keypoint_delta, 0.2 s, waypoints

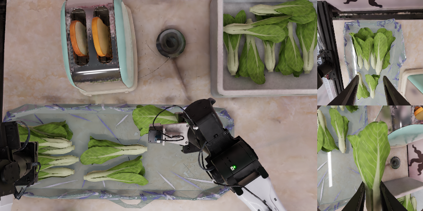R 30 757 -8, -44 86 28, 4 -29 96, 30. L -363 779 -111, -20 98 -1, -1 1 100, 56. Camera 953, -3 100 4, 100 3 0

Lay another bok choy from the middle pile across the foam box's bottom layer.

R566508537506499516499495505 L500500500500500495500500504
